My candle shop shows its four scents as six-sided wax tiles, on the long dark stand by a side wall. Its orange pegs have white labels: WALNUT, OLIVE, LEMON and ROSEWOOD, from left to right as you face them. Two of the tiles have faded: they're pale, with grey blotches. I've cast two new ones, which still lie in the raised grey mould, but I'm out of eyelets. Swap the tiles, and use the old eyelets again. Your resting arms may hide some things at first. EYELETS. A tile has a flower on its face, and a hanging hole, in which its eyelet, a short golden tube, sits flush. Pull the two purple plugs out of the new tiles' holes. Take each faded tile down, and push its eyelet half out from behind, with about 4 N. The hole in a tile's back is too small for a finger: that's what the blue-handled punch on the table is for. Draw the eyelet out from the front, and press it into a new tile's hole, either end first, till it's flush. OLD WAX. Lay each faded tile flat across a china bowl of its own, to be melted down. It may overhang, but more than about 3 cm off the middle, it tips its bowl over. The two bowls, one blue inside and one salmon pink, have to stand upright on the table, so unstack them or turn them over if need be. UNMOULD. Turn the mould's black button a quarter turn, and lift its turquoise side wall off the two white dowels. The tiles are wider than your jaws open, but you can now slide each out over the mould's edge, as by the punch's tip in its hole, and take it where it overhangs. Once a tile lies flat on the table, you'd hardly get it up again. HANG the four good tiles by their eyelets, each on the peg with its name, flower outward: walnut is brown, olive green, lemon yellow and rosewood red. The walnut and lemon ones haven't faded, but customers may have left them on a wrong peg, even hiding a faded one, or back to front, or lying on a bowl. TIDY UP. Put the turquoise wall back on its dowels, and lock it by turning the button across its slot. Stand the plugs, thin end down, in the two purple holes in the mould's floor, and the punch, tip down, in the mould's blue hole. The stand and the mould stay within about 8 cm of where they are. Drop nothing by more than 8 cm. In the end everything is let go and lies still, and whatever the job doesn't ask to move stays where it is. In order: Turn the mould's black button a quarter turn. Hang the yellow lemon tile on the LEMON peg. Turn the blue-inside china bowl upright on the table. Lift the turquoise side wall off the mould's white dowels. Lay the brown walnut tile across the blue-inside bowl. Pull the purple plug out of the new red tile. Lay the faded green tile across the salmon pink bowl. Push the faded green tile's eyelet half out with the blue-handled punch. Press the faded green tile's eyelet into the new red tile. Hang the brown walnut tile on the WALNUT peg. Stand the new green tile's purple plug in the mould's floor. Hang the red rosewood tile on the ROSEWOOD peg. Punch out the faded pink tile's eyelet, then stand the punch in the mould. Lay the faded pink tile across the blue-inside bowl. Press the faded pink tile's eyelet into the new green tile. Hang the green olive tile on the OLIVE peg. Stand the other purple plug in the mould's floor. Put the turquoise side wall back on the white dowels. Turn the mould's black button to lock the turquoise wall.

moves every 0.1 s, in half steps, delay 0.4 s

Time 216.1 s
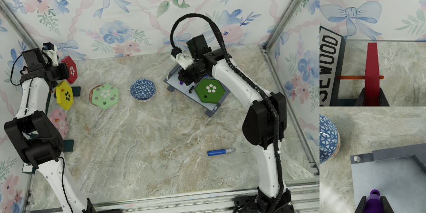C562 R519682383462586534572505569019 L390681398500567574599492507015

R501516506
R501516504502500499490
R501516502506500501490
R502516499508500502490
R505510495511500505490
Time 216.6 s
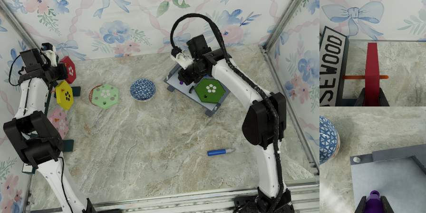C562 R519682384462586534572505569019 L389681398500567574599492507015

R506500493513500507490
R507506489511500507490
R509514486509500504490
R510520482
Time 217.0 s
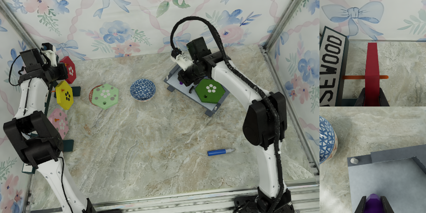C562 R519684384461585536572504569019 L389681398501567574599492507015

R511526480
R510528482
R510524484494500499490
R508522485492500498490
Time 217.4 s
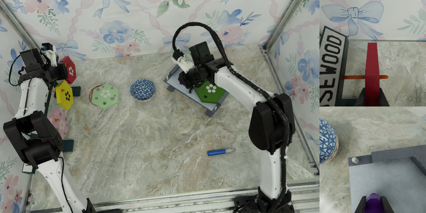C562 R519684383458580542572501569019 L389681398501567574599492507015

R508518485492500498490
R507512489494500499490
R504506491496500499490
R503502495498500501490
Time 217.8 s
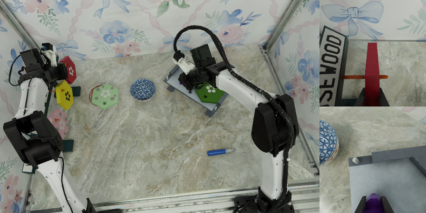C562 R519684383457578545572500569019 L389681398501567574599492506015

R503502495
R503502495
R503502495
R503502495
R503502495
R503502495
R501502494
R501502494
R501502494
R501502494
R501502494
R501502494
